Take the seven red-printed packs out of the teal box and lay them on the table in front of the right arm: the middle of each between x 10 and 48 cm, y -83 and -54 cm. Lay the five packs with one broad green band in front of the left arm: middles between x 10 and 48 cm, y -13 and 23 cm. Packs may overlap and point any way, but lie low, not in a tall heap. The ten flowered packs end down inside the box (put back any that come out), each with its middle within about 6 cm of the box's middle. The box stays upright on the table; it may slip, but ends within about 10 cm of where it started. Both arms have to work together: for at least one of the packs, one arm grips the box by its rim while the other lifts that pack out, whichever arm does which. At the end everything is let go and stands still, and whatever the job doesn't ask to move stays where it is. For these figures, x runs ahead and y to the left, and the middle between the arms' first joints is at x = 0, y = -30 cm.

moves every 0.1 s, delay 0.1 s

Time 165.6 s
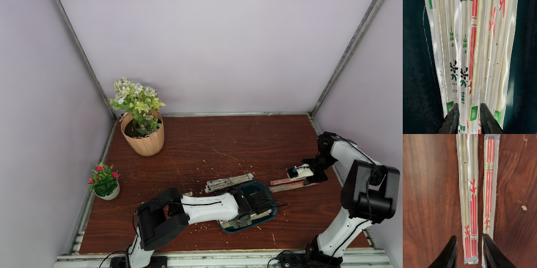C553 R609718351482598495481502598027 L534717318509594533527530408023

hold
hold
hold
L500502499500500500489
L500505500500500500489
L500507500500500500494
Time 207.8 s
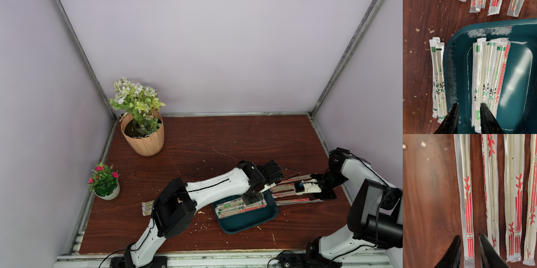C553 R611718334482598497492502600019 L545703333510595528532524408024

L512513503504496504500
L505519503503496504500
L508522505504497503500
L508522504504497502500
L506519503504498501500
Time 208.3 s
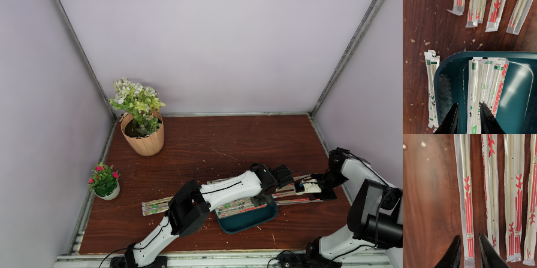C553 R611718334482598497492502600019 L551709333506595530533526409024

L505514504504498500500
L503514504504498500500
L500517504503499501500
L498520503502499502500
L498520502
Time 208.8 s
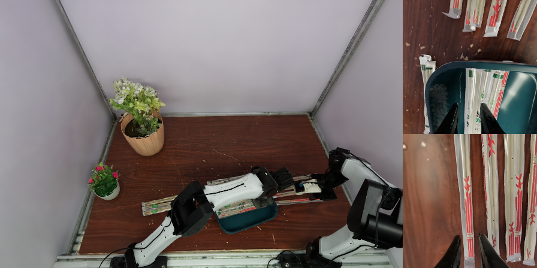C553 R611718334482598497492502600019 L553712334507595531534527410024

L499519502
L499516502
L498513502
L498511502
L498510502
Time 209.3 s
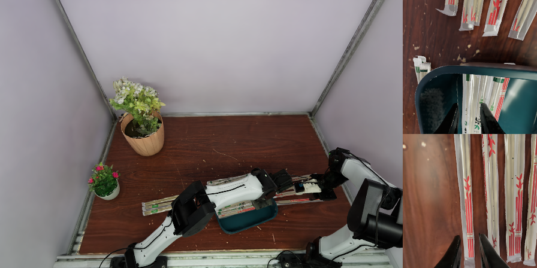C553 R611718333482598496492502600019 L553715334507595531534527410024

L498509502
L497509502
L497508502
L498506501
L500503501
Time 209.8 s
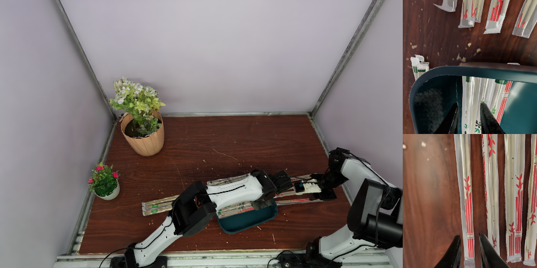C553 R611718333482598496492502600019 L552717334506595532534528410024

hold
hold
hold
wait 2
L499502499500500500492
L499504500500500500492
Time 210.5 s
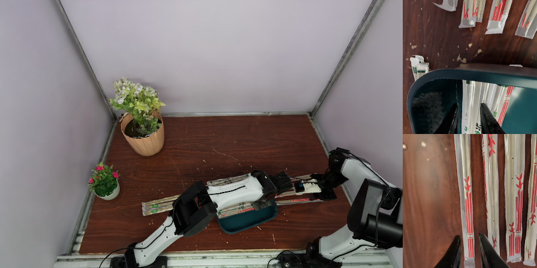C553 R611718333482598496492502600019 L553717334505594533534529411022

L500506500500500499495
L501505500
L502505501
L503504501
L503504501
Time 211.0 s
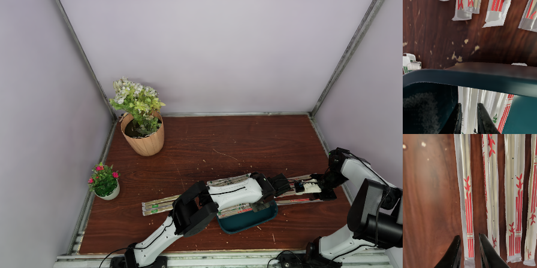C553 R611718333482598496492502600019 L552721334505594533534529411017

L502506501
L501505501
L501503500
L501503499
L501503499
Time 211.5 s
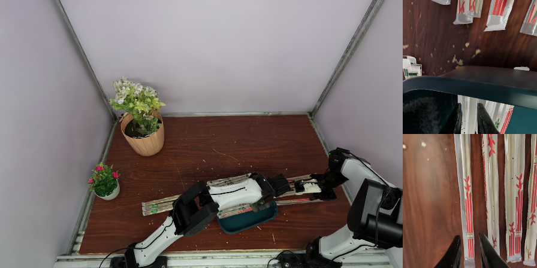C553 R611718333482598496492502600019 L552721334506594534535530411017

L500503499
L500503499
L500503499
L500503499
L500503499
L500495499
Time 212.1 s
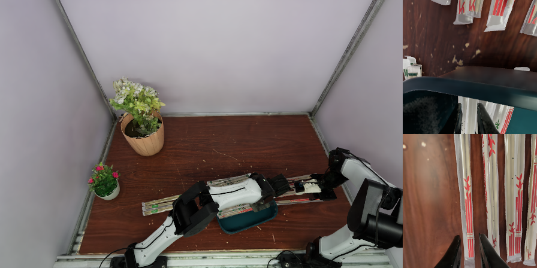C553 R611718333482598496492502600019 L552721334506594534535530411017

L500487499
L500479499
L500472499
L503472500
L502477501
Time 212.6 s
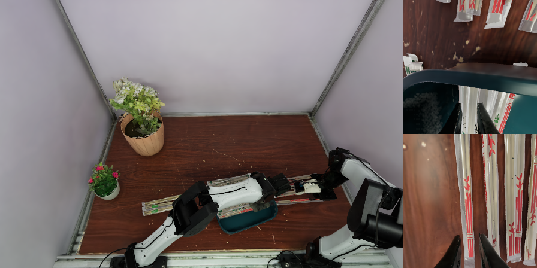C553 R611718333482598496492502600019 L552719334505594533534530411017

L498483500494501498510
L495485499489502496510
L494484499484503494506
L492483502482504492500
L491481501482504492500
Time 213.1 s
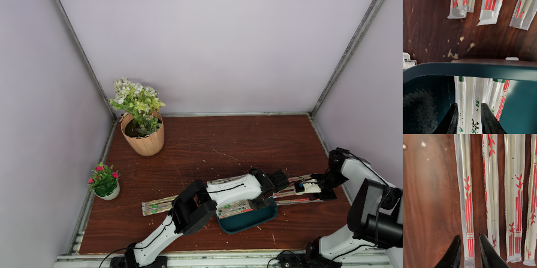C553 R611718333482598496492502600019 L551720333506597523534519408026

L492479498481505491500
L496481494486505492500
L500483494492505493500
L502484494496504495500
L503485497499504495500
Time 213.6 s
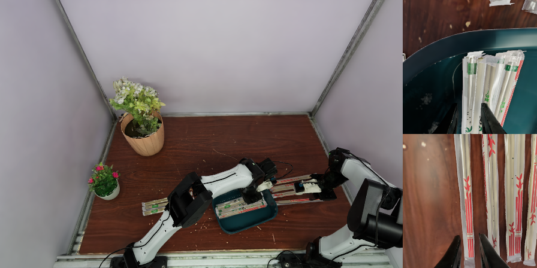C553 R611718333482598496492502600019 L547722334511599505535501406026

L504485499500503495500
L504487500501503495500
L503486500501502496500
L503486500500502496500
L503486500500502496500
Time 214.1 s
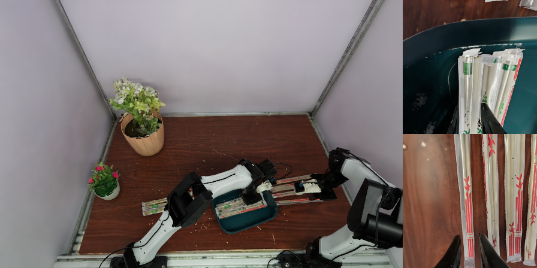C553 R611718333482598496492502600019 L547722334512599504534500406026

L503486500500502496500
L503486500500502496500
L503486500500502496500
L503486500500502497500
L503487500500501497500
L502488501
L501489502
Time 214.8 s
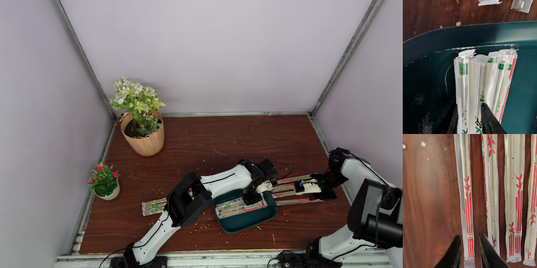C553 R611718334482598496492502600019 L548721333514599503532498405026

L500493502
L500497501
hold
hold
hold
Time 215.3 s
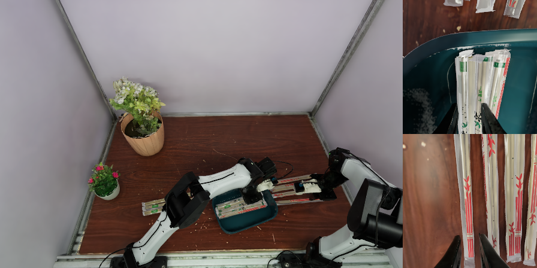C553 R611718334482598496492502600019 L548719333516599504532498405026

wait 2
L500502501
L499503501
L499503501
L499503502500501501500
L499503503
L499503502
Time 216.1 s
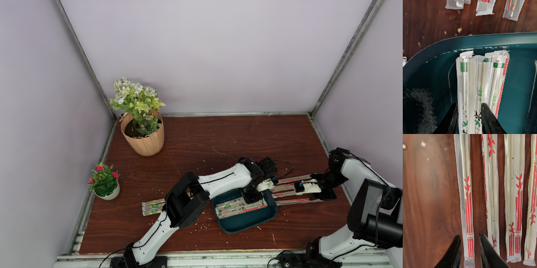C553 R611718334482598496492502600019 L548718333516599504531499405026

L498504501
L497506501
L497506501
L498506501
L498506501
L498506501
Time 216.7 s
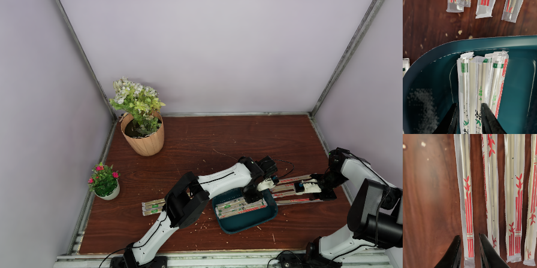C553 R611718334482598496492502600019 L548718334517599504531499405026

L498505500
L499505500
L499505499
L499505499
L500502500
hold
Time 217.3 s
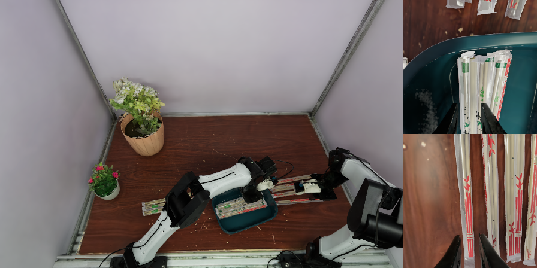C553 R611718334482598496492502600019 L548719334516599504531499405026

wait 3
L500502500501500499492
L501505500501500499492
L500508500501500500495
L499510499
L499512498
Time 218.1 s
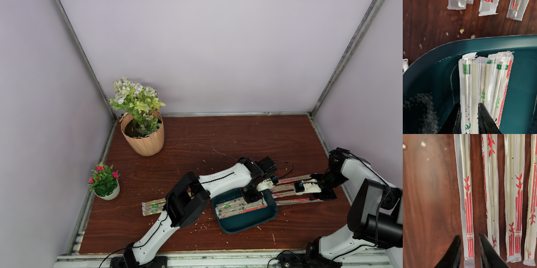C553 R611718334482598496492502600019 L548719334516599505531500405019

L498515498
L498513498
L499510498
L499507498
L499506498
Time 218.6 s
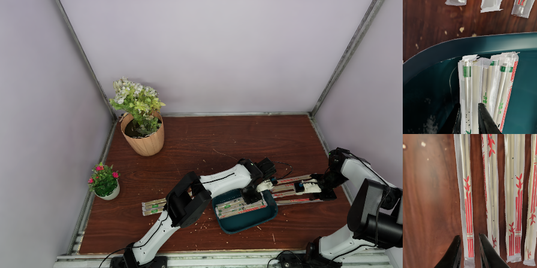C553 R611718334482598496492502600019 L548721335516599505531500405019

L499506498
L499506498
L499506498
L498505498
L498504499
L498503499
hold
